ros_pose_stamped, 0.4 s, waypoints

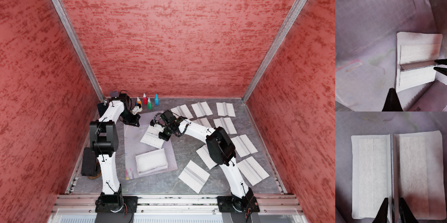R 376 94 35, 16 46 -87, 92 -38 -4, 14. L 428 241 82, 4 -39 -92, -35 -87 35, 0. Camera -118 62 891, 63 -1 -77, 0 -100 1
right_pose: {position: {x: 0.3756, y: 0.0941, z: 0.0354}, orientation: {x: -0.807, y: -0.534, z: -0.200, w: 0.154}}
right_gripper: {position: 0.0139}
left_pose: {position: {x: 0.4276, y: 0.2409, z: 0.0816}, orientation: {x: 0.964, y: -0.172, z: 0.057, w: 0.192}}
left_gripper: {position: 0.0000}

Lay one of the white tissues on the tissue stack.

right_pose: {position: {x: 0.3760, y: 0.0938, z: 0.0353}, orientation: {x: -0.807, y: -0.534, z: -0.200, w: 0.153}}
left_pose: {position: {x: 0.4257, y: 0.2217, z: 0.0741}, orientation: {x: 0.965, y: -0.169, z: 0.055, w: 0.192}}
